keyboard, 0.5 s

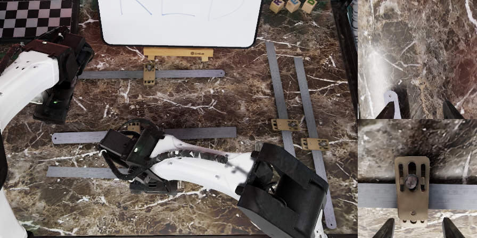R -40 808 159, 0 100 -4, 100 -1 -2, 53. L -299 767 329, -42 91 -2, 9 6 99, 55. Camera 839, 2 93 38, 100 -2 0

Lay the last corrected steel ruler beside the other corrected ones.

R> f1 L> a37 f3 w64 i3 e3 j12
